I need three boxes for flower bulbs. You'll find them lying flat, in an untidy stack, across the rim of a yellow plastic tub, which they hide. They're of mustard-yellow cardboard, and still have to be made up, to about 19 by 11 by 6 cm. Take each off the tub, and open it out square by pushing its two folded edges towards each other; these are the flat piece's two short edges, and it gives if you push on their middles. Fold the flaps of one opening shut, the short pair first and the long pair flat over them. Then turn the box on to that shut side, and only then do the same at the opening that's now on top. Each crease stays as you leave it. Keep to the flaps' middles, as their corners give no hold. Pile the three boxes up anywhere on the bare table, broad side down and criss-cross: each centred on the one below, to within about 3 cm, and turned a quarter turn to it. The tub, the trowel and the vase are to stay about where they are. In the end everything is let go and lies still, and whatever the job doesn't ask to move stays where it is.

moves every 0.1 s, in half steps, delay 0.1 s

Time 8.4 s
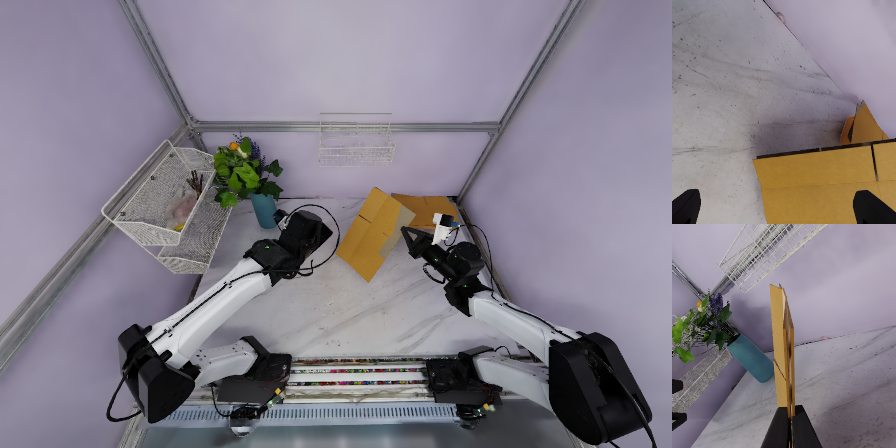C551 R551632358438500578567552553001 L486633354516564575566436539088

R430456479547462465500 L541458468481478469500
R434466481549462468500 L542456466481478469500
R439480482549460471500 L541458468481478469500
R450494486547464475500 L536462468480480472500
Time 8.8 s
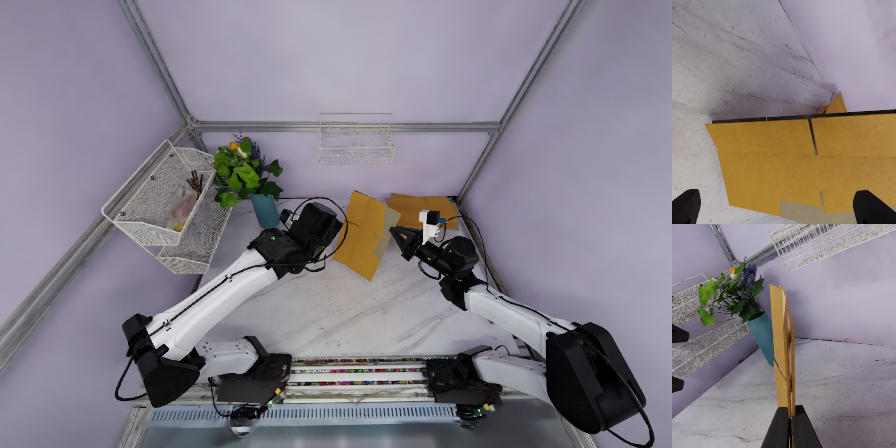C551 R543630356426498567562534570001 L495626350522566572553430547088

R458492485545466479500 L529468472483480475500
R463482486546470484500 L523474474485484481500
R473472488539478492500 L511488481488488489500
R477474490535480493500 L506490485491488492500
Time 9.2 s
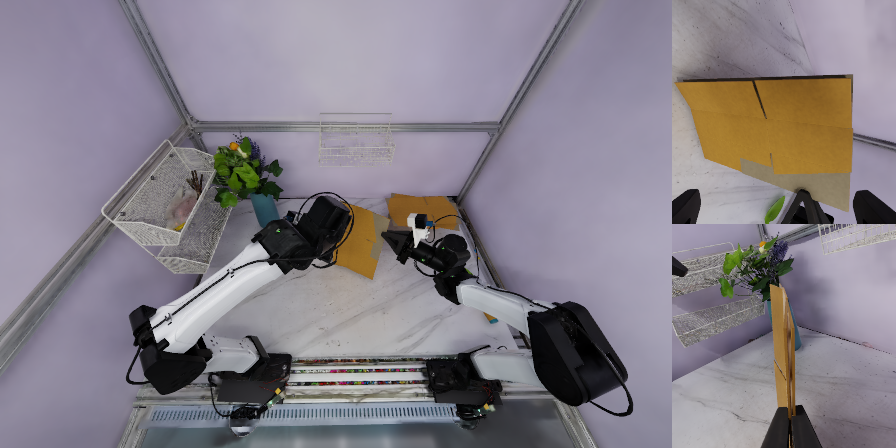C551 R537633355416499555554518582001 L502619346527566569539426555088

R481478492531484493500 L506490488492490493500
R482482497528484493500 L510486487494492492500
R483484498525486496500 L507486489495492494500
R485484497523488497500 L505488491495494494500
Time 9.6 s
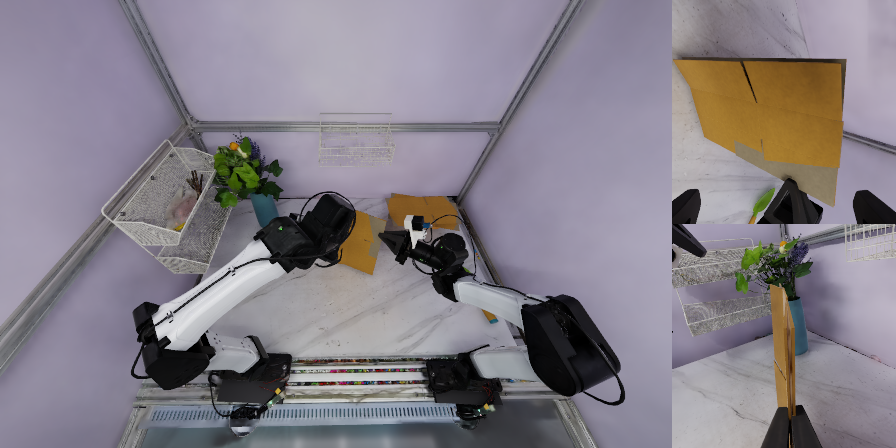C551 R535633354412497548547507588001 L504617344529567568532426559088

R485486497523488497500 L505488491495494497500
R485486497522488495500 L507490492495494497500
R486486498520490497500 L505490491495496497500
R490486500517492499500 L499496493
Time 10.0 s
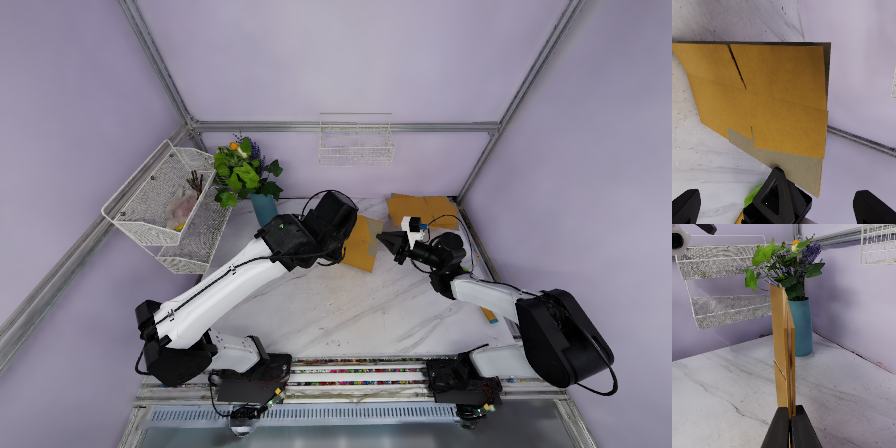C551 R533633353410497544544502590001 L506615344530567568529426561088

R493486501514494499500 L498498494
R494486502513496500500 L498500494
R497484502511496501500 L498498494
R497486502510498500500 L498498494
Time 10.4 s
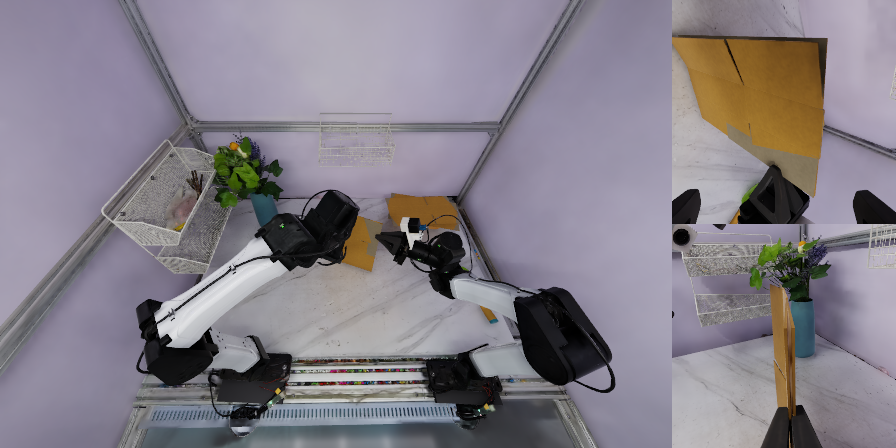C551 R533633353409496542542500591001 L506615344530567567527426562088

R497488502508498501500 L498498497
R500494503
hold
hold
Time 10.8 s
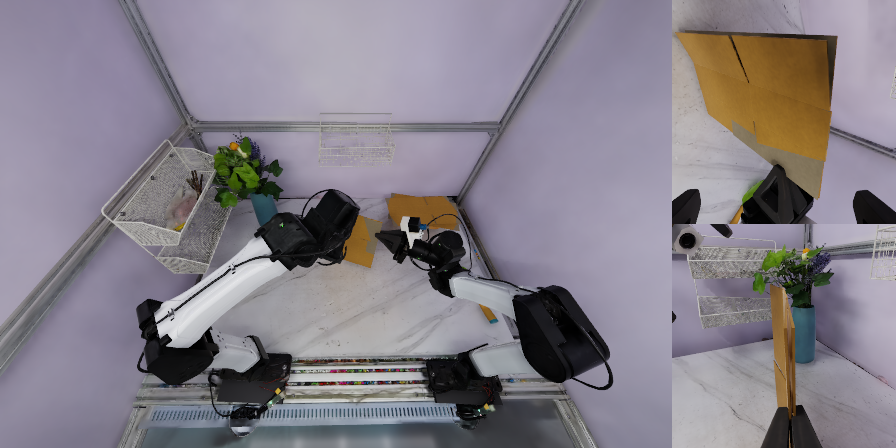C551 R532631353409494540541496591001 L506615343530568567528427562088

hold
hold
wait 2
R501504502 L511506527494498505500
R500506500 L522512554485498507500
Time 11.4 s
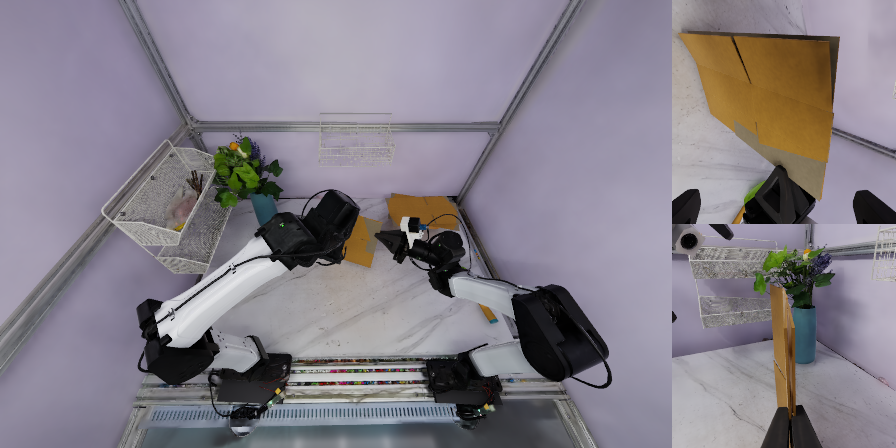C551 R532631353409494540540496591001 L506615343529569566528427563088

R498510501500502500500 L533522573478500510500
R500510500 L518526552479502509500
R501512502498504501500 L514542537474506513500
R501516502 L515550532468508515500
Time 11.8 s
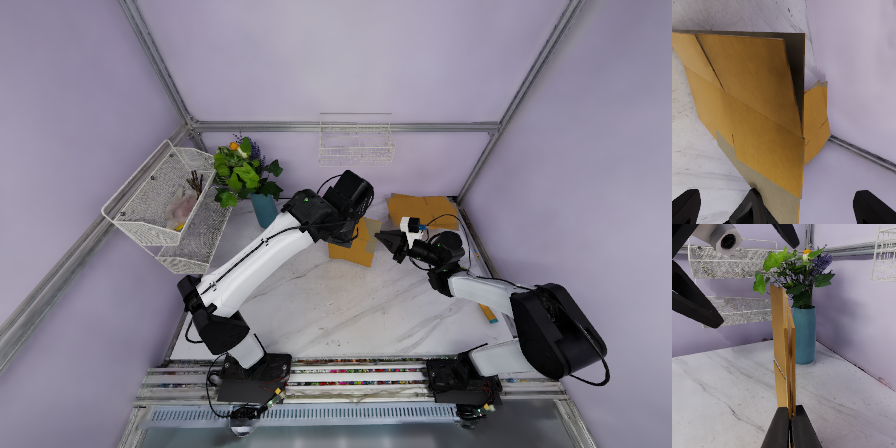C551 R532632353409493540540495591001 L512617354525574562529433569088

R501518502497506500500 L513544533472506512500
R501522502497506500500 L506572523464506516500
R500524500497506500500 L498590504457506519500
R500526497496506498500 L495574497464506516500
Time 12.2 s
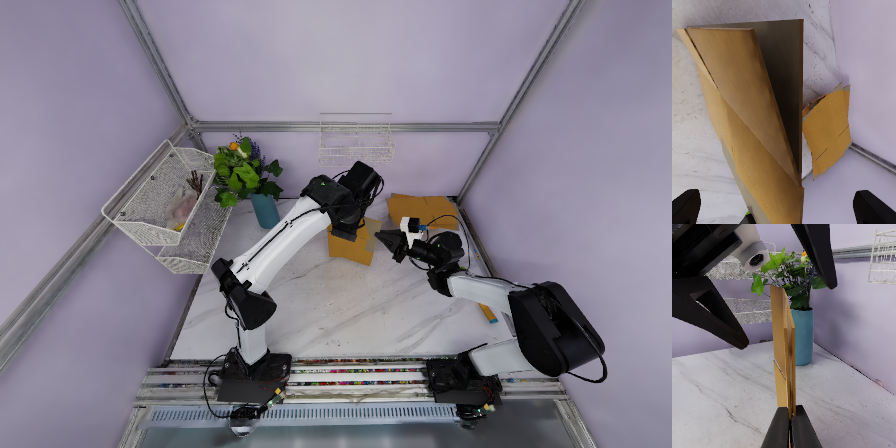C551 R532632354409492541542494591001 L515625361520585549533447578088

R500528497494506499500 L488580482460504517500
R500528497494506499500 L477584462457504517500
R502524499497506500500 L477566465463504514500
R500522497497506500500 L482556474475502510500
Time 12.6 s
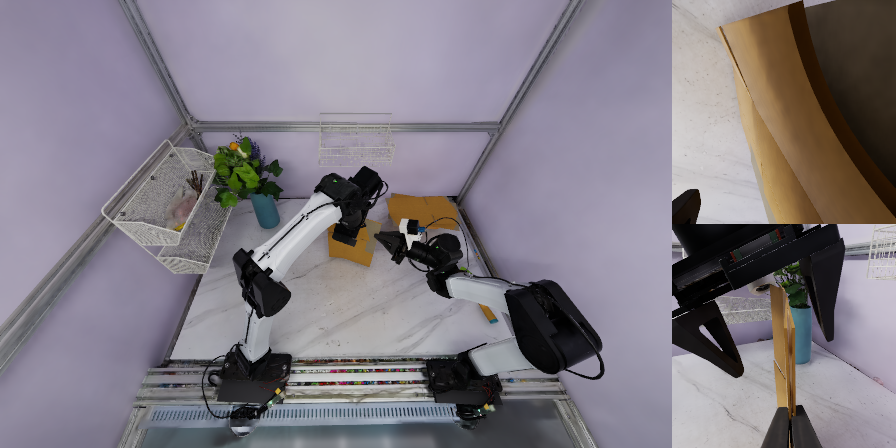C551 R532634354410493542543494590001 L515634360515592536537461584088

R500518497 L484552480482502507500
R500516497 L488546484487500506500
R500516497 L491528492493500501500
R500506497500502500517 L491518489493502501500
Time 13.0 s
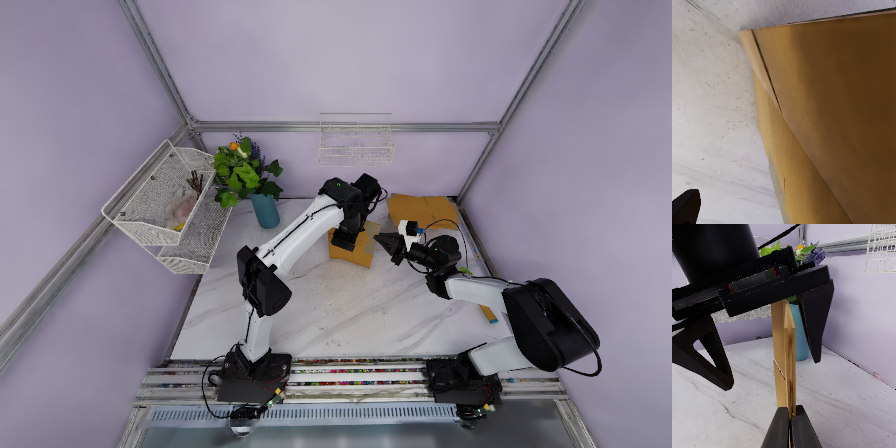C551 R532635354410493543544495590001 L514640358512595530539467586088

R500506497500502500517 L490520488491502502500
R500506497497500500535 L489522486490502503500
R502510499494500499523 L485522484490502503500
R513510494494500499530 L483524483488502504500
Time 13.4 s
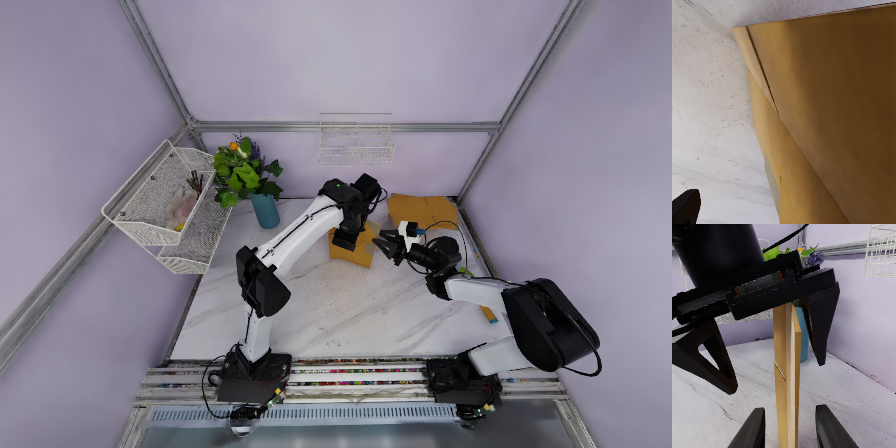C551 R532635353410492544544494589034 L515641359514594532538465586088

R527508489496500498519 L483526483488500504500
R549504478497500500510 L483528483488502504500
R567492469 L482530481487502506500
R547514463509496495500 L481530479487502506500
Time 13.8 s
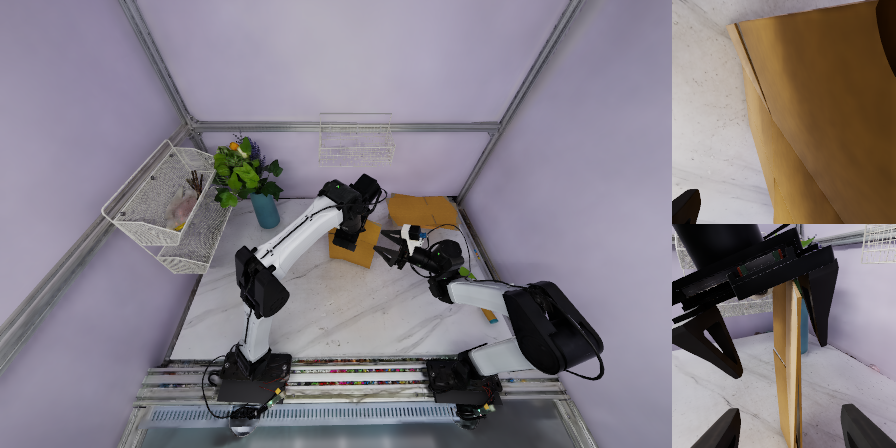C551 R536638352411494546546496589058 L515641359515593533538464585088

R514540460516492488500 L482530481488502507500
R489566460519490479494 L483530483489500506500
R483576465524492476494 L483526483489500506500
R486552476521494481500 L486520486490500503500
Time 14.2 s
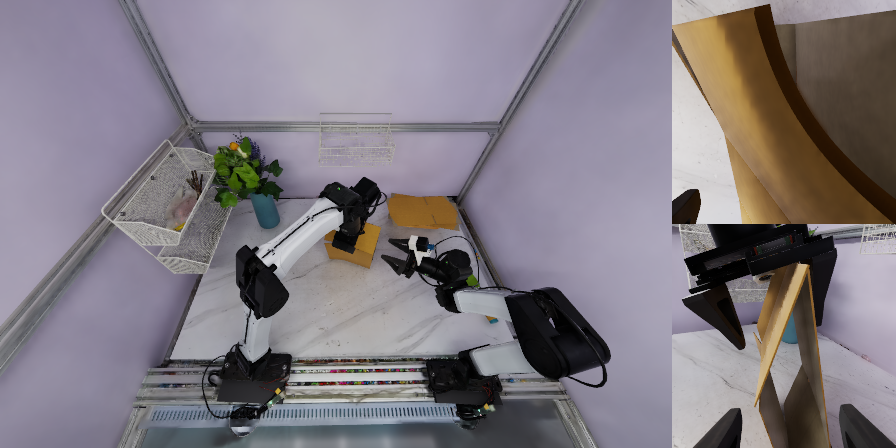C551 R540647346411499545545487589053 L514644358512595530539468586088

R489544480523496484500 L488514489493500501500
R492536483524498486500 L488516489493500501500
R491544482522498485500 L488516489493500501500
R494530489514498489500 L488510489493500501500
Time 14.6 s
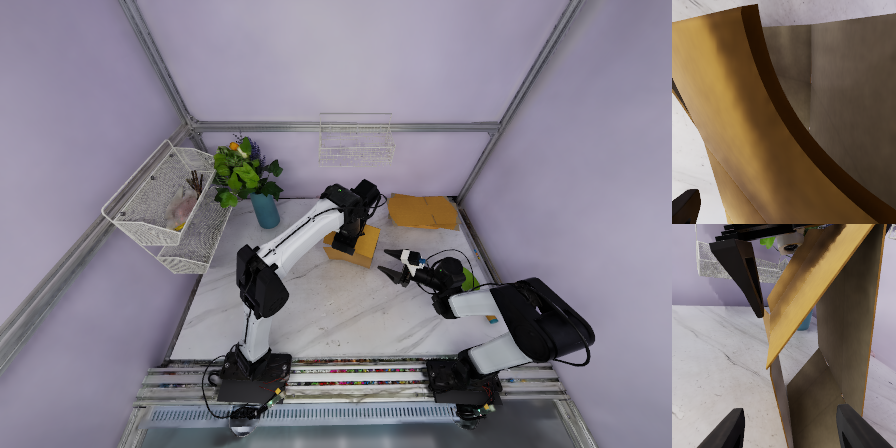C551 R538654343410502543542477588053 L514646358512595529539468587088

R495520494514500492493 L490506490
R496518495514500492493 L490508490
R495524491509498493500 L490508490
R497524493508498494500 L489504493
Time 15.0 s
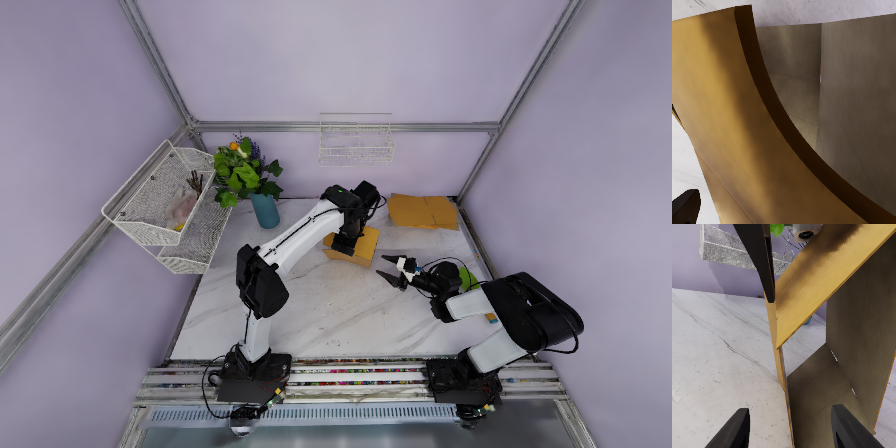C551 R537658341410503543540470586046 L514647357511595528539470587088

R495518494508498494500 L493498495
R495518494508500494500 L493496498
R497516493506500495500 L495496497
R498518494506500495500 L495496497
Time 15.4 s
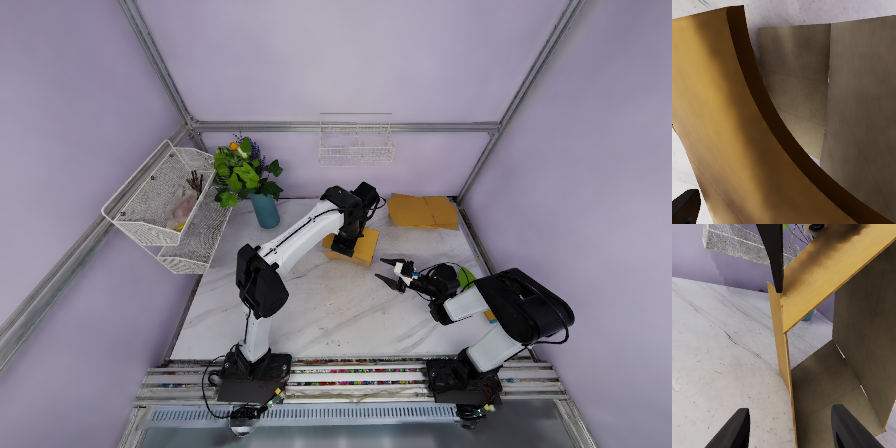C551 R537661340410505543539465585046 L513648357511596527539471587088

R498514497 L495496497
R499508498 L496496498
L497496500
hold
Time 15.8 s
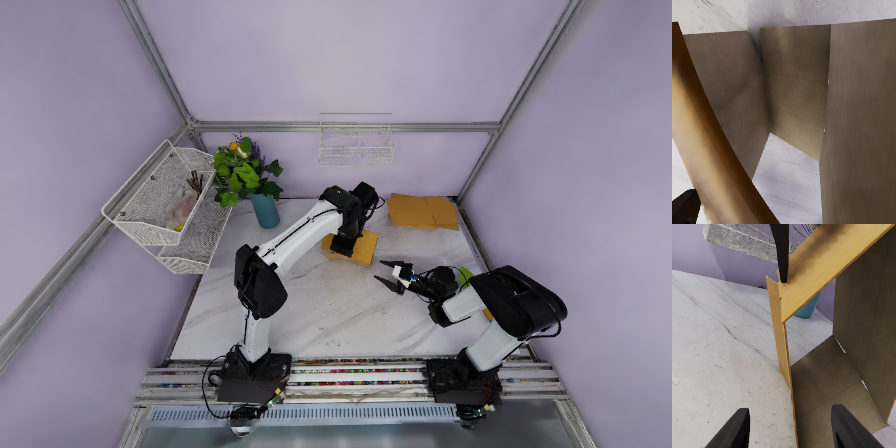C551 R536663339410505543538462584046 L513647357511596526539471588088

hold
R500504500
R499504498
hold
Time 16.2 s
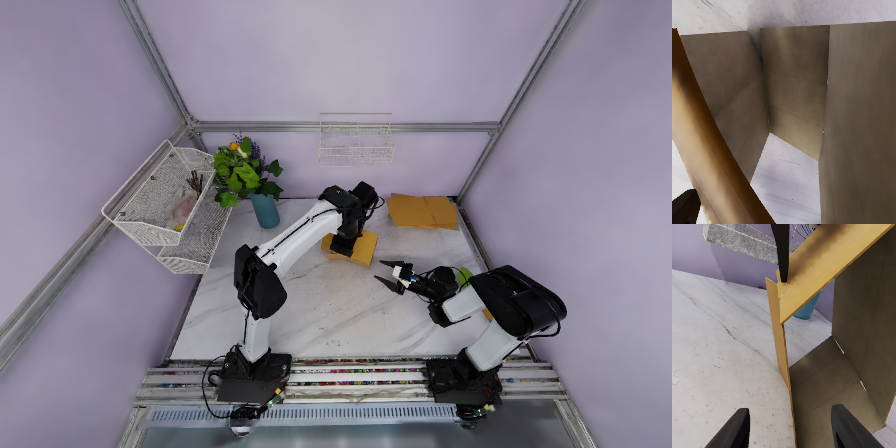C551 R536663339410505543538462584046 L513647357512596527539471588088

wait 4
R476506512503492498500
R453508525510484497500
R429504533512484498494
R424496533511488501494
R423492528508494504491
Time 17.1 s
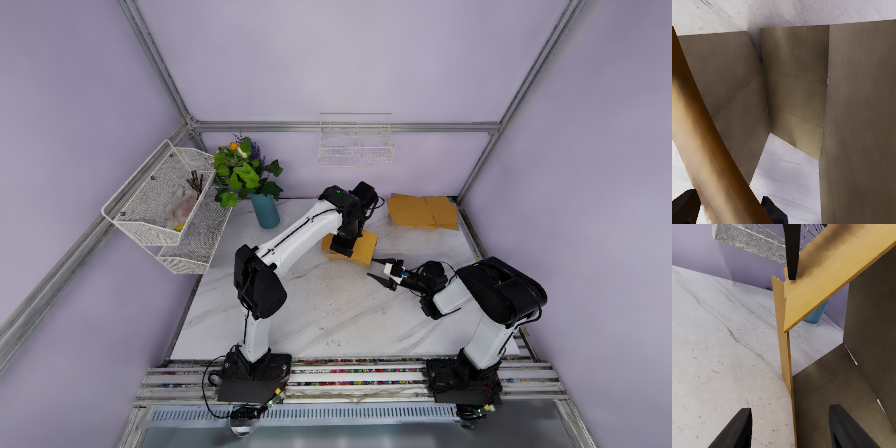C551 R529665343407505537532459586042 L513647357511596527539471587088

R425494534505500506494
R439496536502504506488
R452494533502506506491
R474492526501506504489
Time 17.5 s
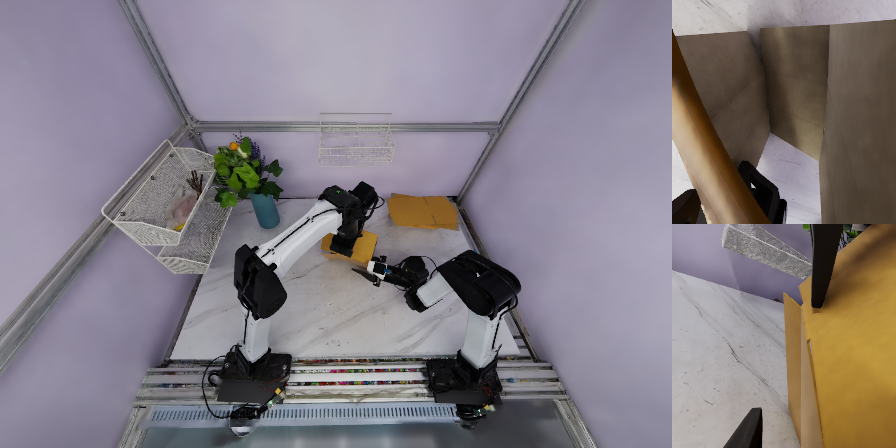C551 R516665346405502532528457586029 L513647357511596526539471587088

R489492519500506503493
R498496514498506504476
R499496511497504502480
R497496510497502502494
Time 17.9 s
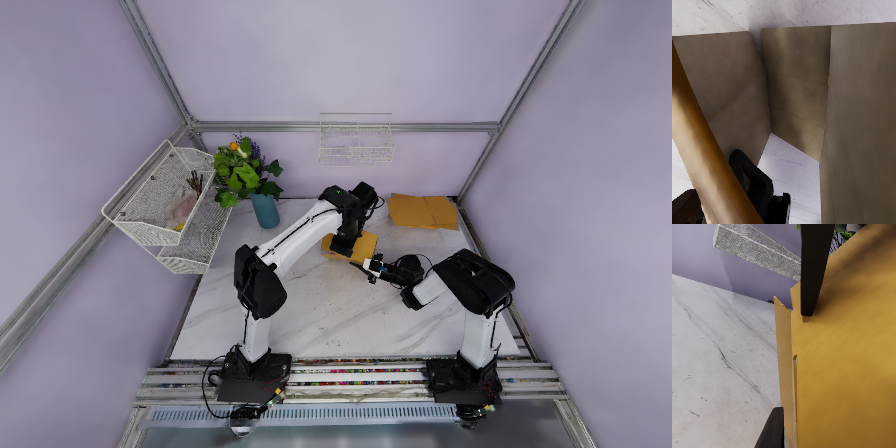C551 R514664348406501535531456584004 L512647356511596526539472588088

R497500505 L504498505
R498498504 L502498503
R497500502 L502498503
L498472491509512493500
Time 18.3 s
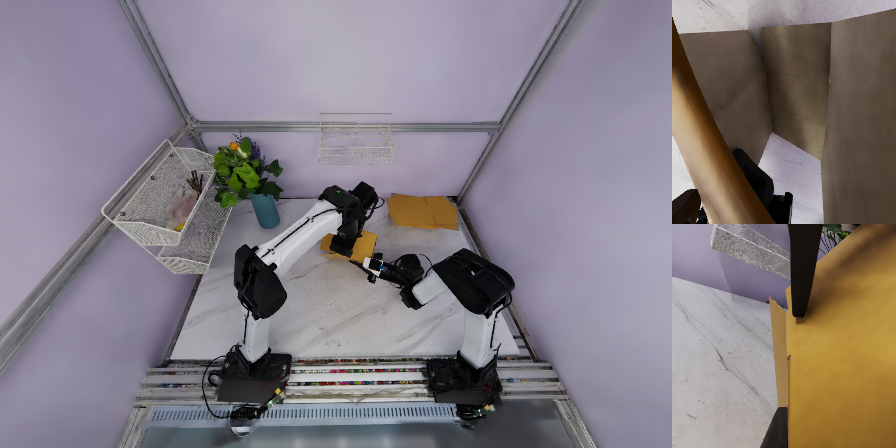C551 R514664349406501535531457585002 L512647356511596526539472588088

L493444478516522488500
L491446476514520486500
L493434472515524483494
L498440471515530483494
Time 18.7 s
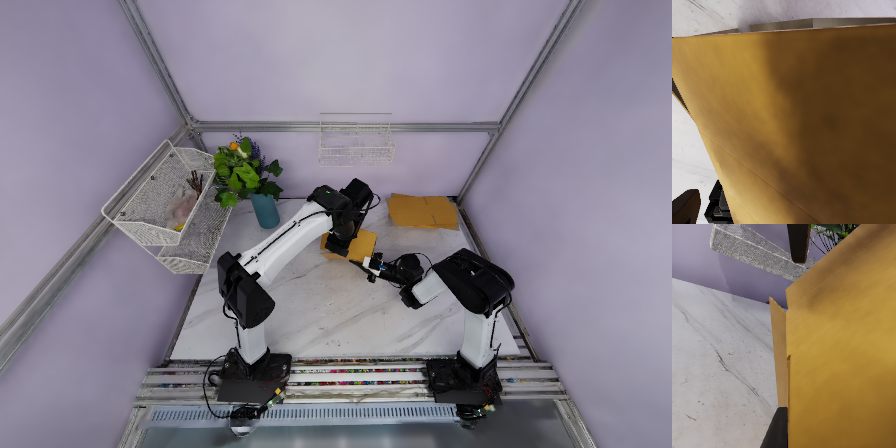C551 R514664349406500535531457585002 L511637354520592534544461581086

L500466477508526488500
L499456473512528486500
L500446472515532483500
L503458475510526487500
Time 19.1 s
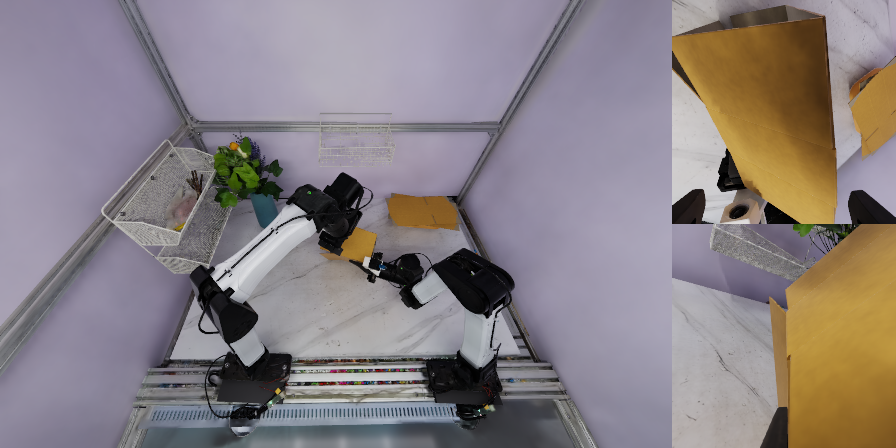C551 R514664349406500535531457585002 L509629349531588537550452572083

R500490500 L501454482513528484490
R500480500 L498458488513530484490
R500470500 L494454489516534482487
R500462500 L494446487518538481491
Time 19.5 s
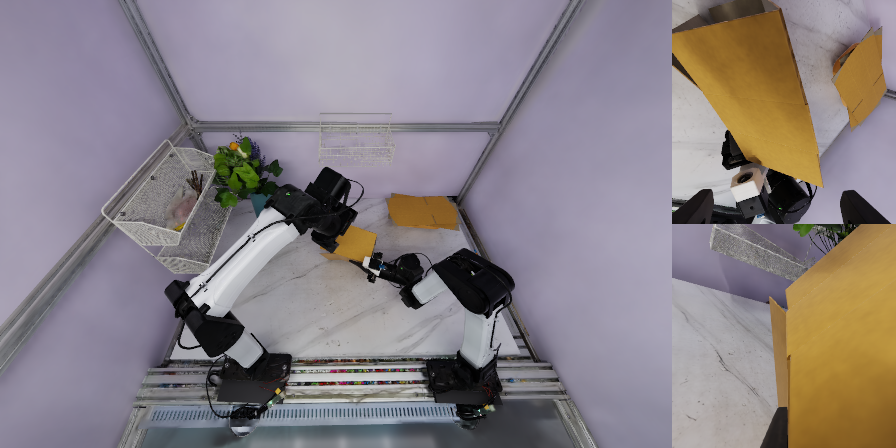C551 R514664349406501535531458585002 L506620347541582539554443562070

R502454499 L498442484519540479488
R503446498 L500442484521542478492
R502440499508502504499 L503442485521542478488
R502436499508502504499 L503438485521542475492
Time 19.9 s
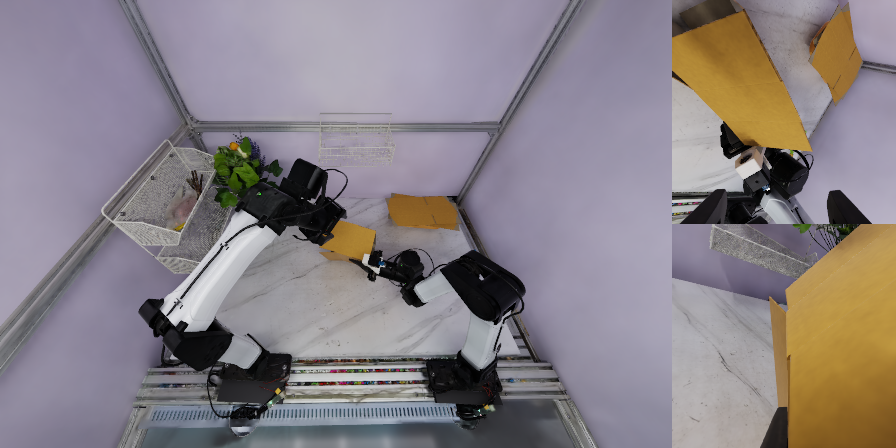C551 R514661349406504535530460586002 L502611345555574540557433547054

R524406486496496508499 L534430485521542475483
R547376473484492512499 L561418487523544474487
R566350460475490517499 L585406488526544474480
R577358456466488515499 L593414492521544475487
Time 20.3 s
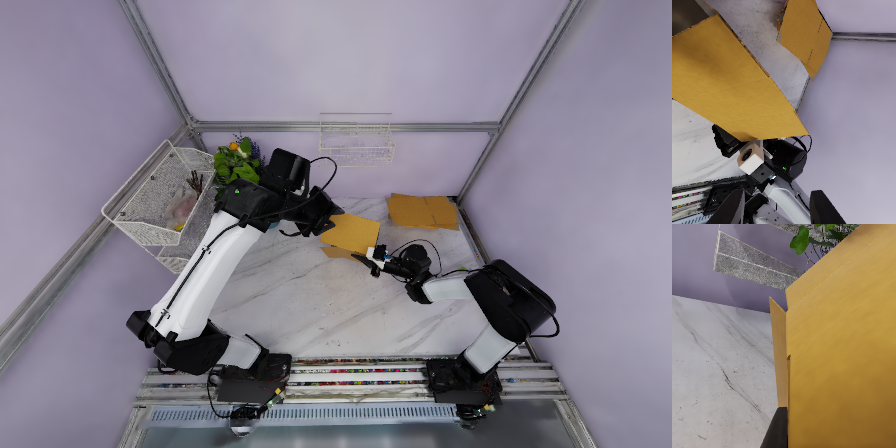C551 R516648347405501533530464588002 L504601344567564538555423532035

R577384449455484511499 L595424491518542478480
R571398448448482508499 L593428492518542478487
R570392449446480510499 L591426486518540478481
R569384445448480511499 L590426484519542479487
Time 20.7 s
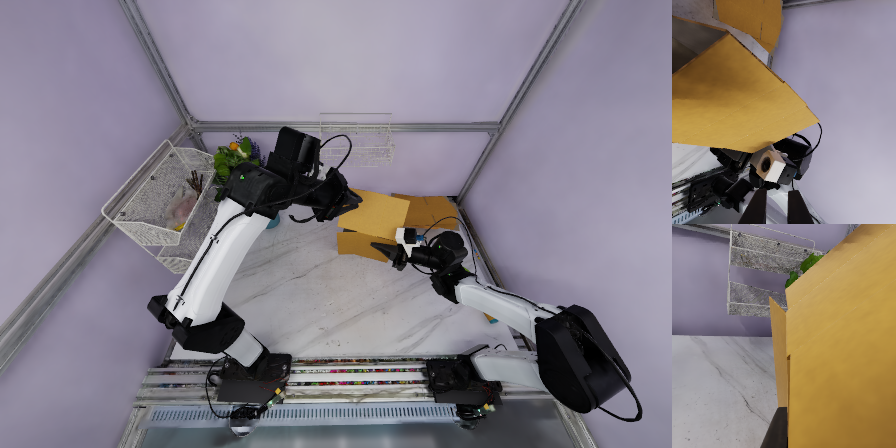C551 R528626341404498528528481594002 L516587344579552532550415513008

R547422457461484508499 L566454486512532486500
R525462467473488504499 L542484489504522492500
R508496478483492501499 L524510488497514500500
R507500487492496499499 L522510493497512500500
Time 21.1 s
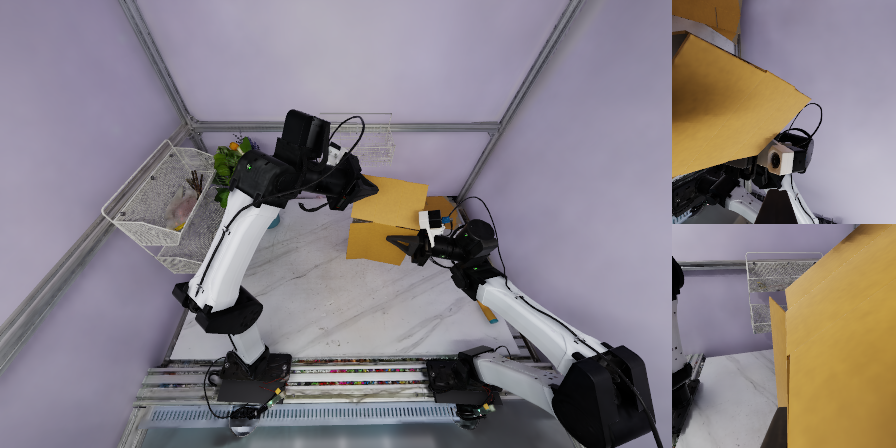C551 R535614337402499521521499598002 L523578343586544527545411501000

R508492491 L522508495497510500500
R508488494 L523506497499510498500
R508486494507502502499 L519508498499508498500
R506484495507502502499 L512504498
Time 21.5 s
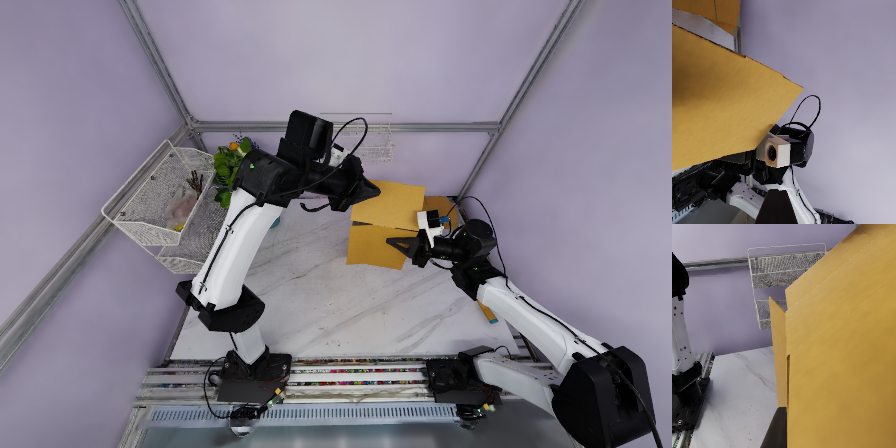C551 R535615336402500520520504598002 L524579342587544524545411501000

R505488496507500502499 L506500501
R502494499 L505498503
L504498505
L504500505
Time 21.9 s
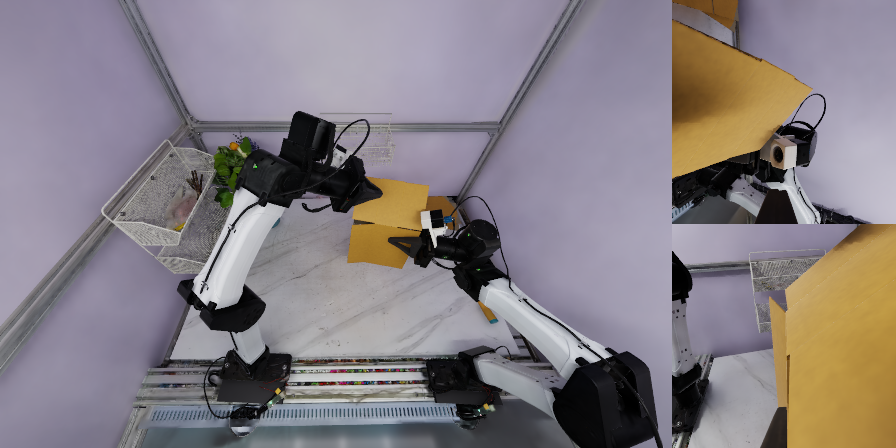C551 R536613335402499521521502598002 L525579341587544522545411500000

L501502504
R500504503 L500502503
R500504503
R500506503
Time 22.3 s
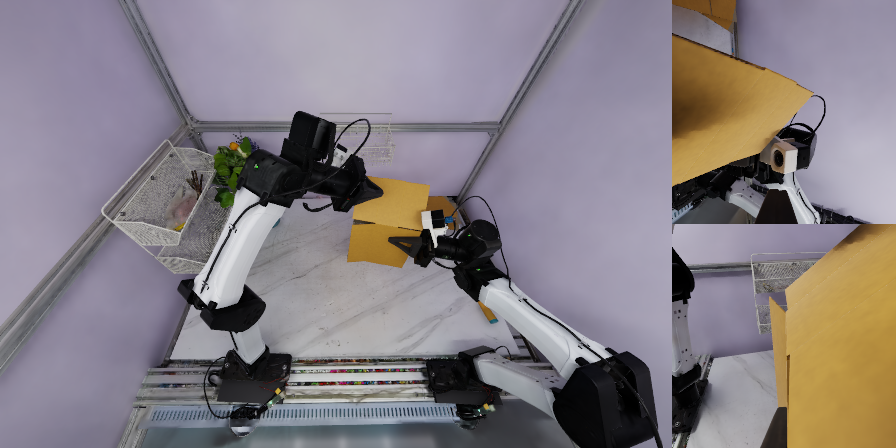C551 R536613335402498520520500598002 L526579342587543522545410500000

R500506503
R500506503
R501506502
R500504500
hold
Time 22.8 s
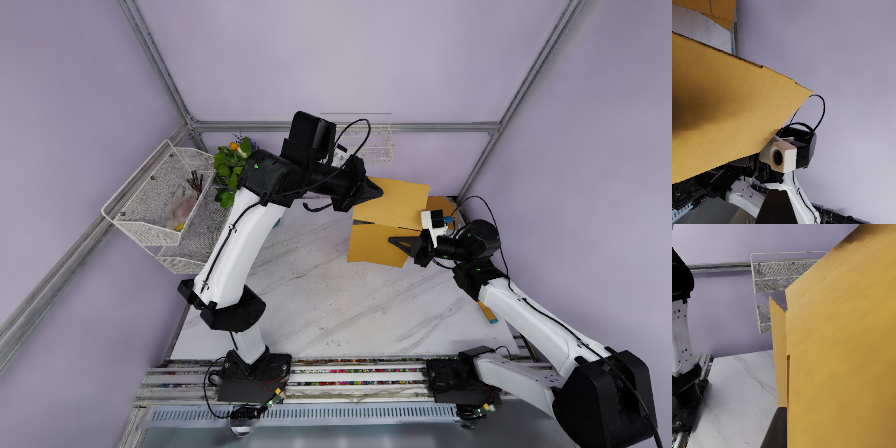C551 R536613335402498520520501598002 L526579342587543522545410500000

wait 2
L524508517
L547514534
L554516539
L541532544
L518542545
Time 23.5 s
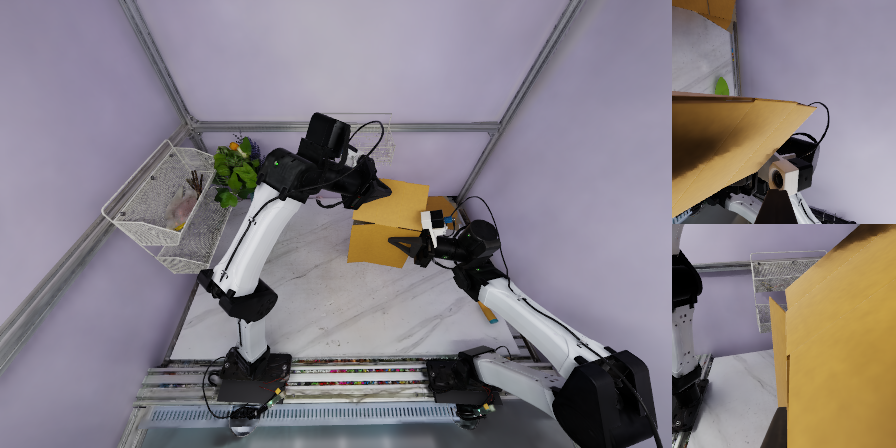C551 R536613335402498520520501598002 L532583347587545520546411500000

L505540542503494498500
L502520537509496493500
L497500528512498490500
L495492522514498489500
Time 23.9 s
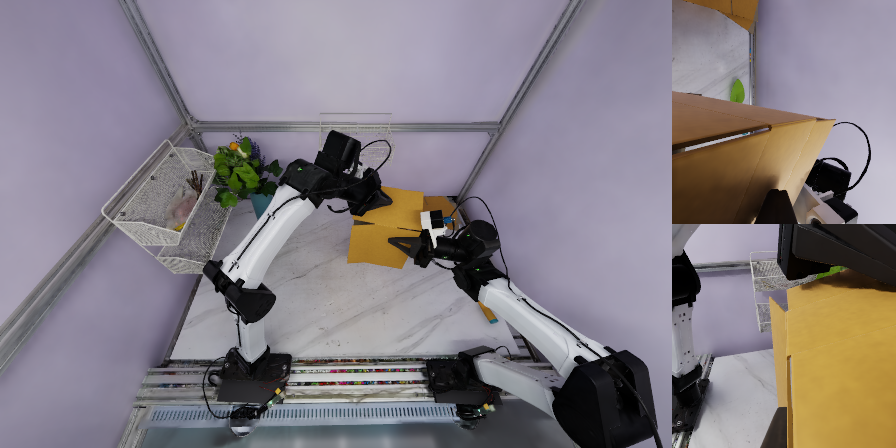C551 R536614335402499520520502598002 L536597353585550518549413505000

L491484515514498489500
L490482510512498490500
L464472493512500486500
L436466477509502483500
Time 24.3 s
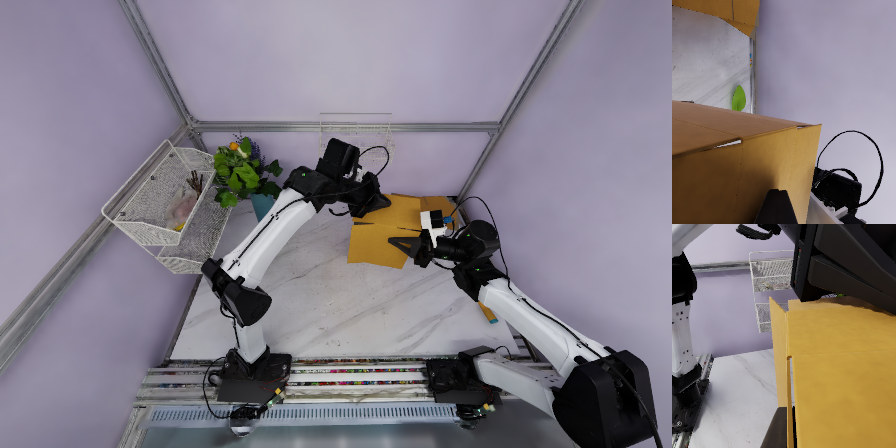C551 R536614336402499521521502598002 L536601355586548518548412504000

L414462466508504481500
R500496500 L411454472509510470500
R500496500 L418458478506518459500
R500496500 L451490480504522453500
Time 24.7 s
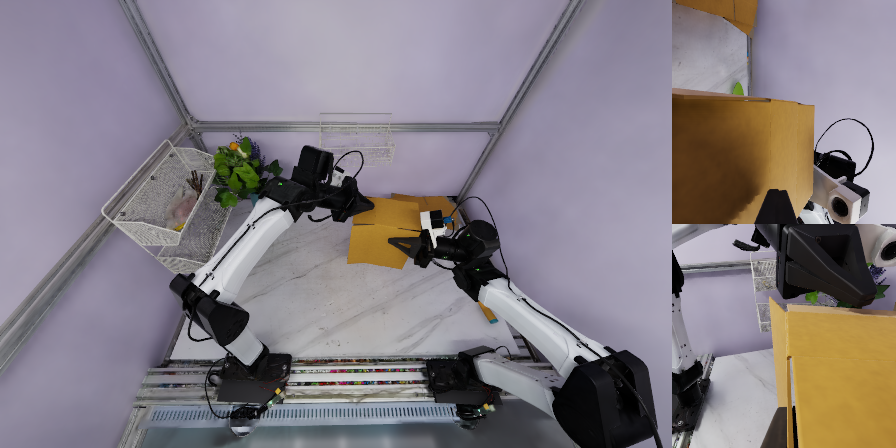C551 R536614335402499520520502598002 L523601353590540518540409504000

R500496500 L486510476504526451500
R501496502 L517516471503528449500
R501496502 L530504473506528447500
L544482478511522450500
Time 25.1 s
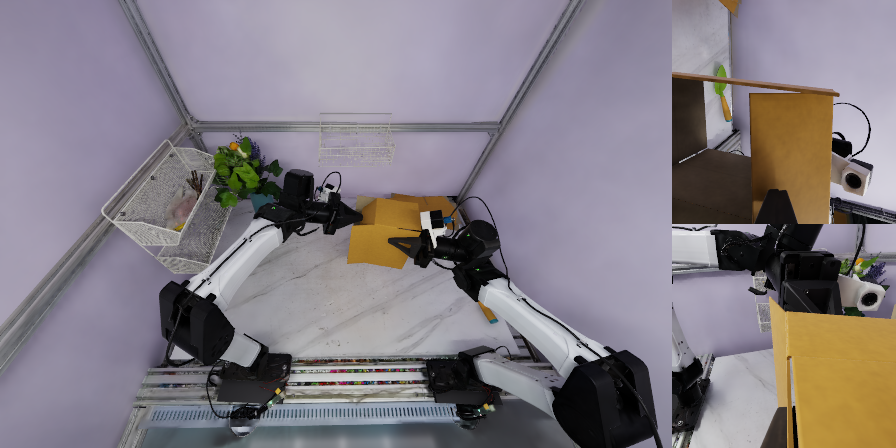C551 R536614335402499520520502598002 L519613352597524509523403508000

L554470475515518455500
L524476488514514466500
L485496507511510476500
L455508518509506485500
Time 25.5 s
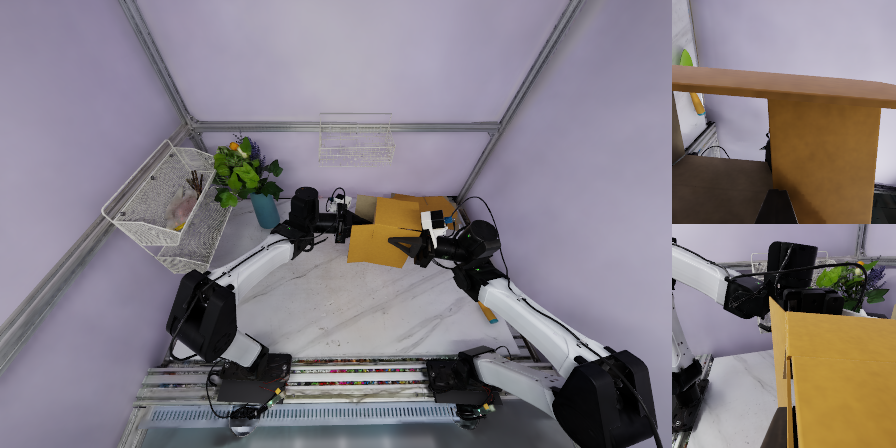C551 R536613335402498520520500598002 L526616349600506501506400505000

L440524527508502491500
L440536525505504493500
L445542521503504495500
L459556512502504496500
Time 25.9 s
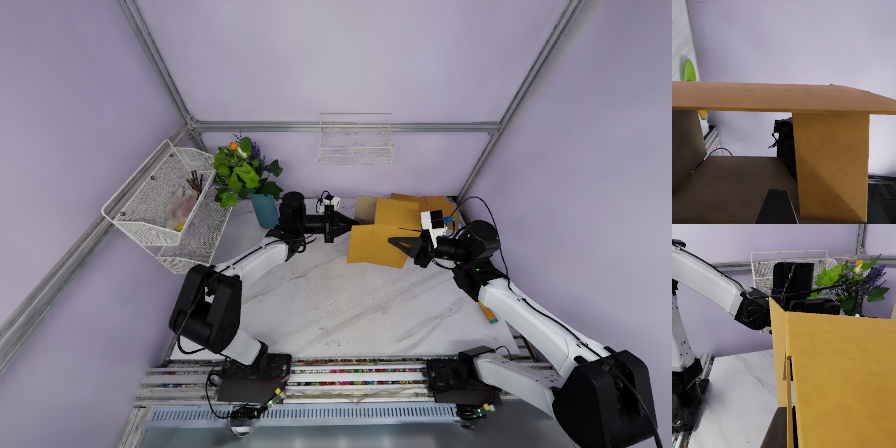C551 R536613335402498520520501598002 L516622354600502502502400503000

L472564507503506498500
L483562501503506498500
L487566503503504498500
L488570502506502498500
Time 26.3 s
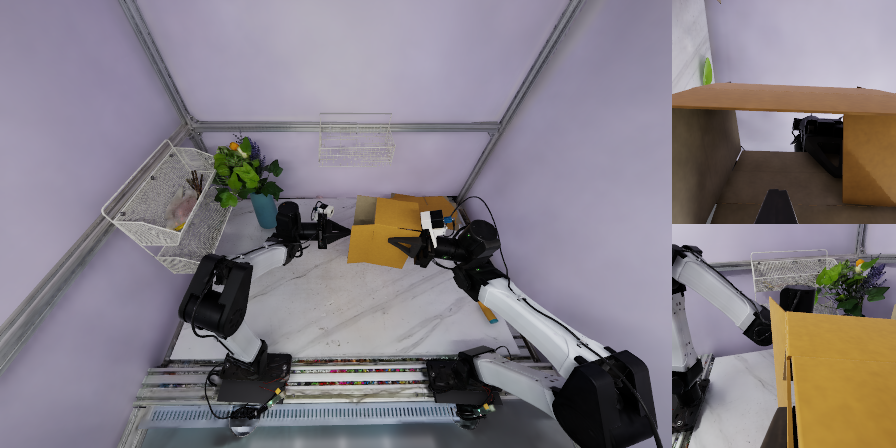C551 R536613335402499520520501598002 L512634356600502501502400505000

L490568503506500498500
L491572505507500497500
L489572506510500497500
L491568505510500497500
